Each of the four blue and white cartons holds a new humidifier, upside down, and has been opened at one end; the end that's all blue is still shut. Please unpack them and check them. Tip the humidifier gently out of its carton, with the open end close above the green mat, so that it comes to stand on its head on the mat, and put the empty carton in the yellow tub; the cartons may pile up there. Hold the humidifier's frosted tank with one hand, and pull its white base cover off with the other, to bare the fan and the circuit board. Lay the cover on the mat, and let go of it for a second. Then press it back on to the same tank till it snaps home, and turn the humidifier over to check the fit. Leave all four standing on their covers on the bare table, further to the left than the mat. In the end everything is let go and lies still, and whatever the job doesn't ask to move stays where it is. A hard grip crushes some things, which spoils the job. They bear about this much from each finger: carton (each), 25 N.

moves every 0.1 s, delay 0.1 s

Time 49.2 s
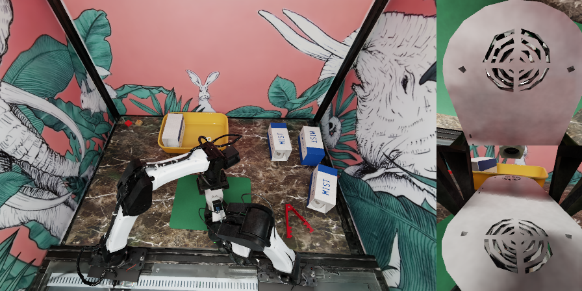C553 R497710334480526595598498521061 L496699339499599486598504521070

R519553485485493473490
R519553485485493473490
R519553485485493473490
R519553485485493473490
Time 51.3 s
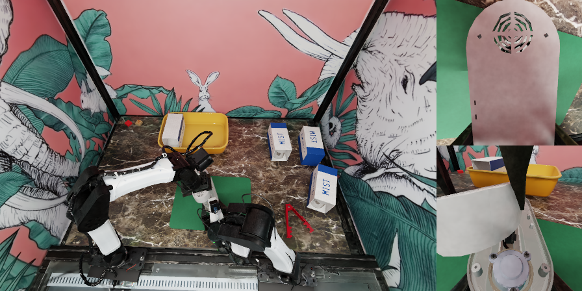C553 R493710333473527592596500528061 L484698339522597501597478512070

R513504503500506496490 L444547477487492525490
R513503503501506497490 L444546476487492525490
R513504503501506496490 L443546476487492525490
R514504502501506495490 L443545476486492526490
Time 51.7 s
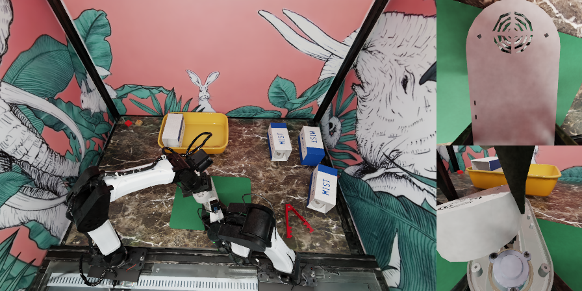C553 R493710333473527592596501528061 L485698339524597502596476512070

R514505502501506495490 L443545476486492526490
R514505502500506495490 L443545476486492526490
R514505502501506495490 L443545476486492526490
R514505502501506495490 L443545476486492526490
R514504502501506495490 L443545476486492526490
R514505502501505495490 L443545476486492526490
R514505502501506495490 L443545476486492526490
R514505502501506495490 L443545476486492526490
R513504503501505495490 L443545476486492526490
R514505502501506495490 L443545476486492526490
R500500500500500500490 L500500500500500500490
hold
L498502500
L497502500
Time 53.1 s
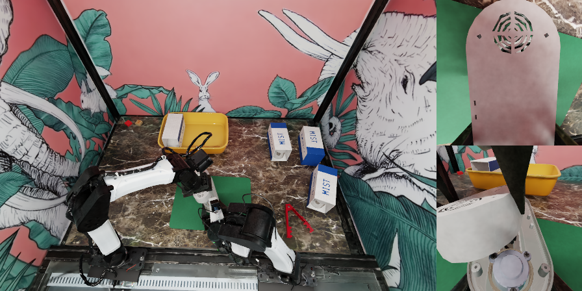C553 R493710333473527592596502528061 L485699339524597502596476512070

L497503500
R503506499500499494490 L496501499
R504511498500499489490 L495499499499499502490
R504511498500499489490 L496493499
R504511498500499490490 L496487499
R504510498500499492490 L497483500501498502490
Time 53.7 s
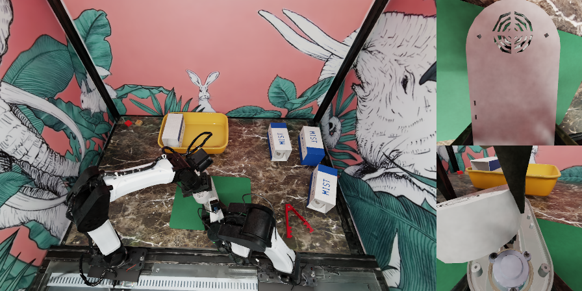C553 R493710333473527592596501528061 L485697339523597500597477512070

R503509498500499492490 L497482502502498502490
R504510498500499492490 L497486503502498502490
R504510498499499492490 L496486505505496505490
R504509498499499493490 L495487505507495508490
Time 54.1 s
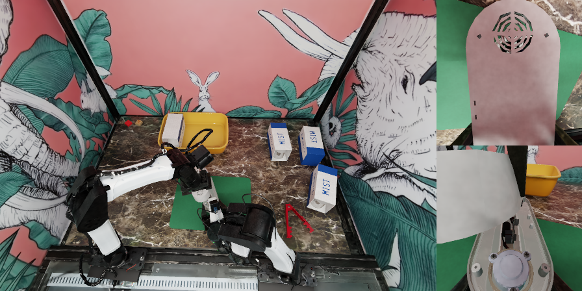C553 R493710333473527592596500528061 L484693338521598499597479512070

R503509498499500494490 L495488505509493512490
R503508498499500494490 L494491505510493515490
R503508498499500495490 L491494505511492517490
R504508498499500494490 L488494506512491518490
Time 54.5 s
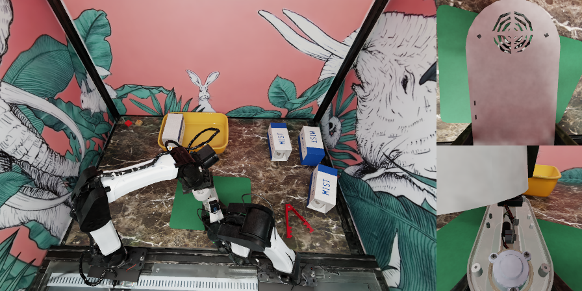C553 R493710333473527592596499528061 L485689338512599505598488513070

R503508498499500495490 L489493507512491517490
R503508498499500495490 L492491508512491516490
R503508498499500495490 L492493508510493512490
R503508498499500495490 L491496507508494508490
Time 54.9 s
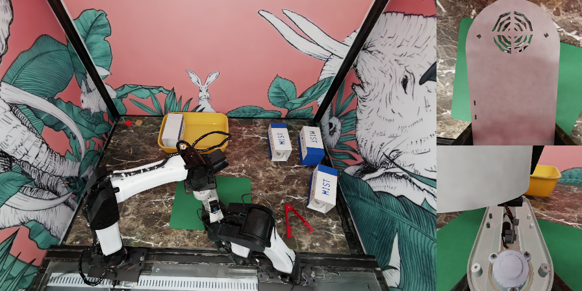C553 R493710333473527592596499528061 L485688339498599512599500517070

R503508498499500495490 L490497505506496505490
R503508498499500495490 L493498505506497504490
R503508498499500495490 L495498505505497503490
R503508499499500495490 L496498505505497502490
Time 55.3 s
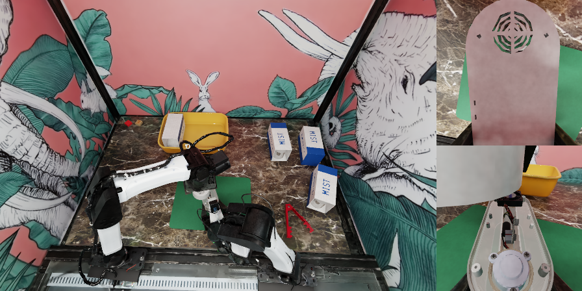C553 R493710333473527592596499528061 L483687339493599515598504519070

R503508498499500495490 L497498504504498501490
R503508498499500495490 L499499503503499501490
R503508498499500495490
R503508498499500495490
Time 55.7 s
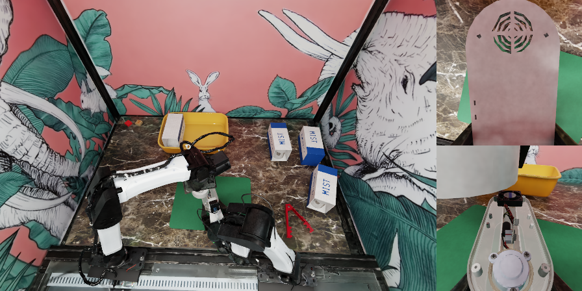C553 R493710333473527592596499528061 L483687340491598518598505522070

R503508498499500495490
R503508498499500495490
R503508498499500495490
R503508499499500495490
R503508498499499495490
R503508498499499495490
R503508498499499495490
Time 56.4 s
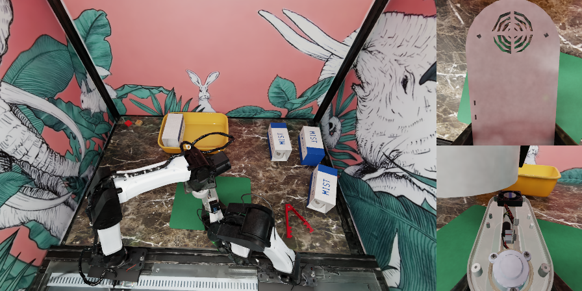C553 R493710333473527593596499528061 L483687340490598519597505522070

R502507498499499495490
R502507497499499495490
R500500500500500500490
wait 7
L497501498
L494501496
R500498500 L487501491500502499490
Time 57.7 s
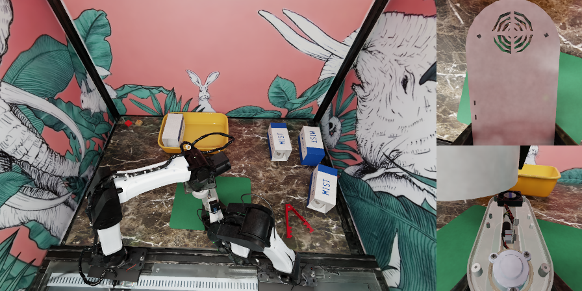C553 R493710333473527593596499528061 L482688340489598518597507522070

R501496500 L481497487500502497490
R501490500 L476493483501503496490
R501485500 L477490483502504494490
R501485499 L485491488502504495490
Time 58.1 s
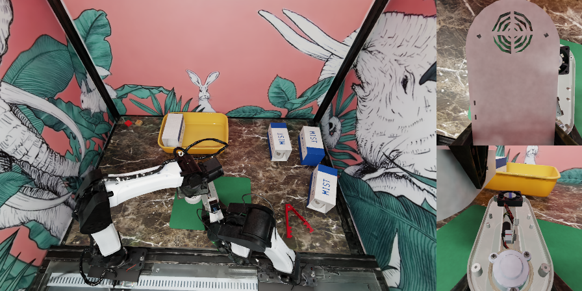C553 R493710333474527593596498528061 L474690335489598517598508520070

R499481499 L490499491501504496490
R495478500501499504490 L494505493501503496490
R494477500501498505490 L494507493500503497490
R491476499502499509490 L498506496500502497490
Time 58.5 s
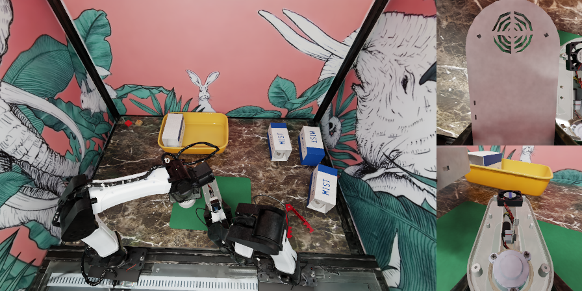C553 R497709333479531593596491525061 L469692332490598518598507518070

R489476499503499513490 L504503499501502496490
R487475499504500515490 L505504501501502496490
R487474498504500516490 L504505500501502497490
R487473498504501518490 L504504500501501497490
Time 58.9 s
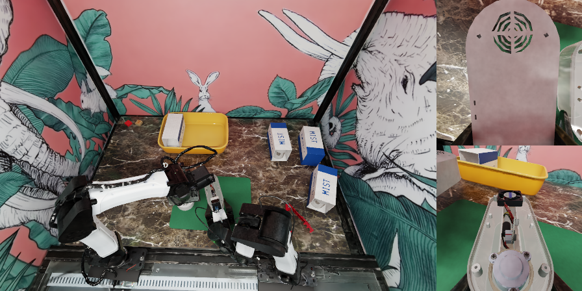C553 R499708333482531593597488522061 L468695331491598518598506518070

R484472497504500519490 L504504500501501497490
R482470497505499520490 L504505500501501497490
R480470498504498521490 L504503500
R478470498504496521490 L503500500
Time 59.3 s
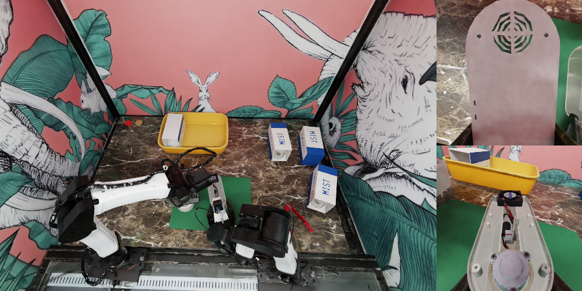C553 R502708333488530595598488516061 L468698331491598518598506518070

R476471498504495520490 L504497500
R475471498504494520490 L503497500
R474471498504494520490 L502497500
R474471498504494520490 L502497500
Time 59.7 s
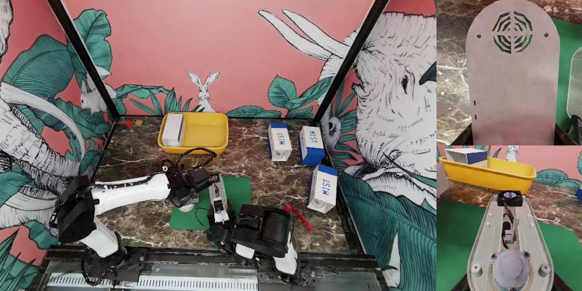C553 R502708332489529595598488516061 L468698331492598519598505518070

R476472499504494520490 L502497499
R479476501503495517490 L502497499
R484482502502497513490 L501497499
R489488501502498509490 L501498500
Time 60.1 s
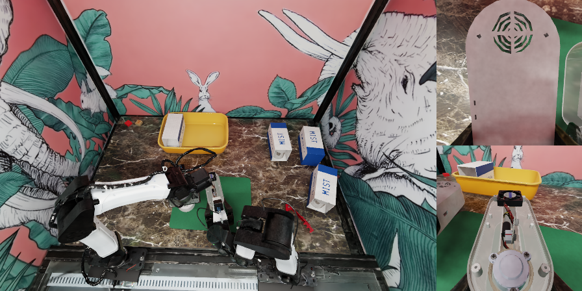C553 R498704332482526595598499519061 L468697331492598519598504517070

R494493500501499505490
R498497500
hold
hold
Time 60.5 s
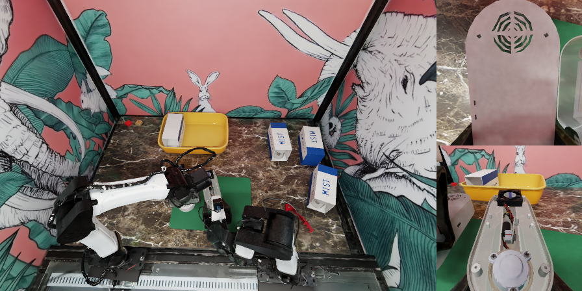C553 R495701332479524595598505520061 L469697331493598519599504517070

hold
R503504501 L500502500
R504507501500501497490 L500505500
R507515501499502495490 L500513500
R511525501499503491490 L499520500
R512532501498503490490 L500526500
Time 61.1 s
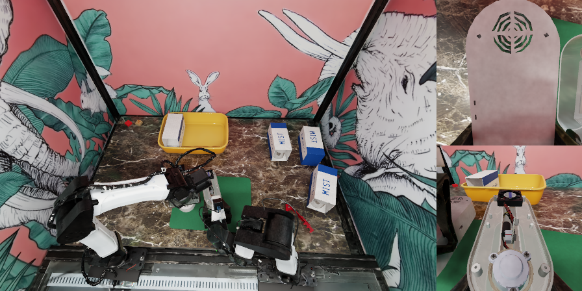C553 R495702332479524595598505520061 L469699331494598519599503517070

R511532501499503492490 L501529501
R509520501500503496490 L503523502
R506510502501503498490 L503523502
R506502503501503499490 L503521502
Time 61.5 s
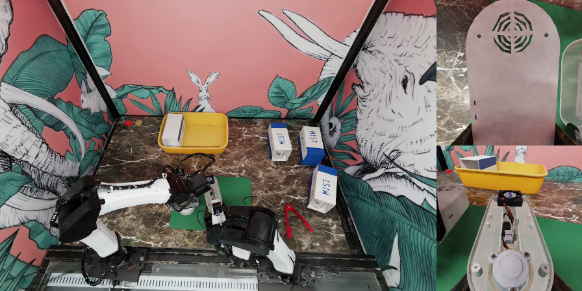C553 R497710332481527594598499520061 L468705330494598519599503517070

R506503502501503498490 L501523502
R508505502500503496490 L500519501
R508506501500503496490 L500516501
R507506501500503496490 L500515502
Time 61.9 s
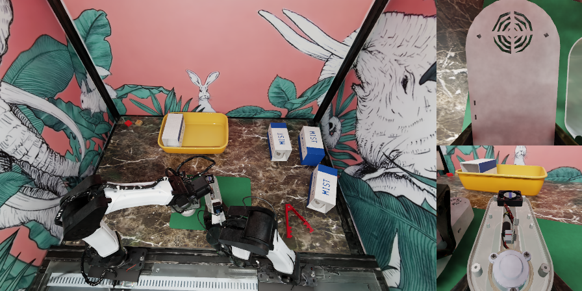C553 R496709332481526595598501520061 L469709331495598520599502516070

R506506501500502496490 L499516501
R504504501 L498518500
R503503500 L498517500
R502502500 L498516501
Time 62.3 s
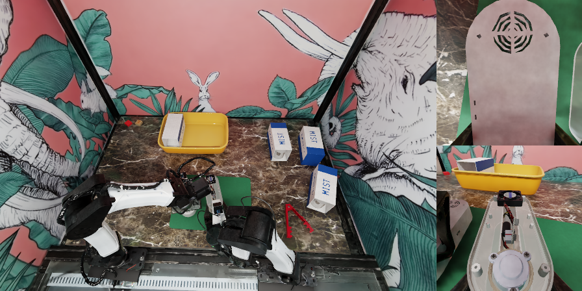C553 R497710332483526595598500518061 L469712331495598520599502516070

R502502500 L498513501
R502503500 L498510501
R502502500 L498509500
R502502500 L497508500
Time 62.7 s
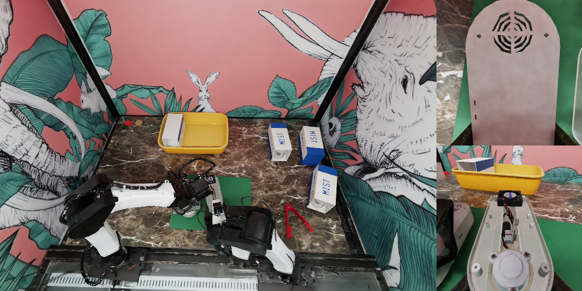C553 R497710332483526595598499518061 L469714331496598520599501516070

R502502500 L497508499498500503490
R502502500 L496508499498500503490
R502502500 L497507499
R502502500 L498504500
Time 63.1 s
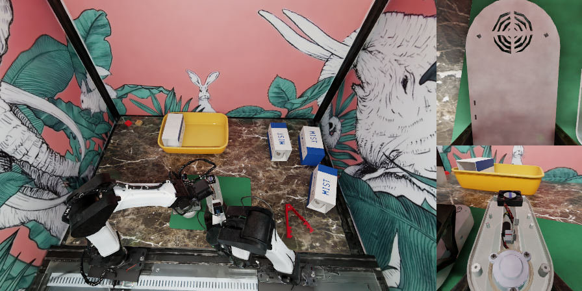C553 R497710332483526595598499518061 L469715331494598519599503516070

R502502500
R502502500
R502502500
R502502500
R502502500
R502502500
R502502500
R502502500
R502502500
R502502500
R502502500
R501502500
R501502500
R501502500
R501502500
R501502500
R501502500
R501502500 L500500500500500500518
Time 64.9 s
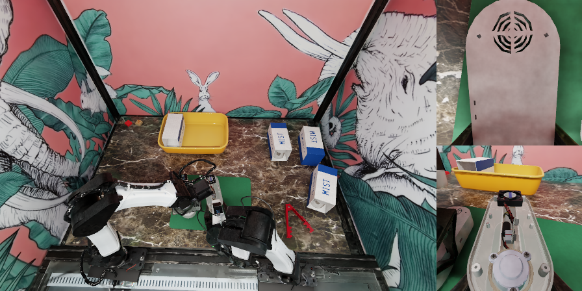C553 R497710332483526595598499518061 L469716331493598519599504516070

L500500500500500500518
L500499500500500500516
hold
hold
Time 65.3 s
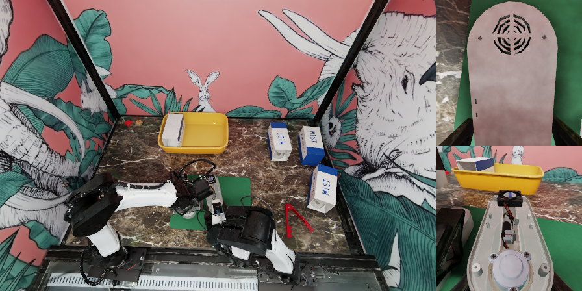C553 R497710332483526595598499518061 L469716331493598519599504516086

hold
L500500499
hold
L500500499498500500500
L500501499497500499500
L500501500493500499500
L500501501491500498500
L501501501488500498500
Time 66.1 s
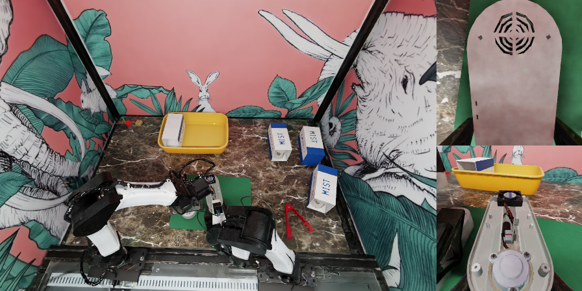C553 R497710332483526595598499518061 L468716331494599515599504516086

L504499502487501497500
L505499501486502496500
L504499500486502496500
L503500500486501497500
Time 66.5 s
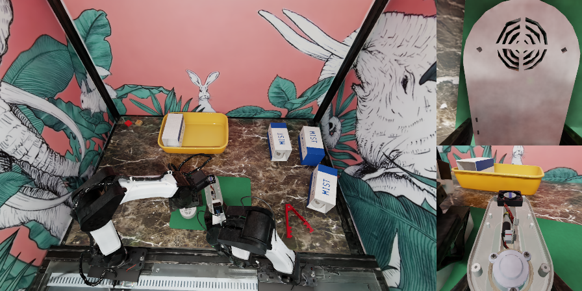C553 R497710332483526595598499518061 L468717332496600503598503517086

L504499501486501497500
L505498501490501498500
L504497499494502498500
L503497497497502499500
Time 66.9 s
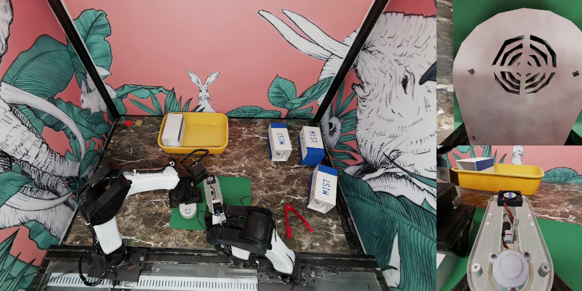C553 R497710332483526595598499518061 L468717333498600491598503517086

L503497498
L503497499
L503497499
L503497500
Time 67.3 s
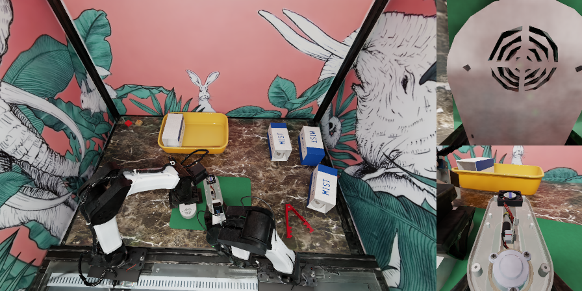C553 R497710332483526595598499518061 L468717332498599490599503516086

L503497500
L502498500
hold
hold
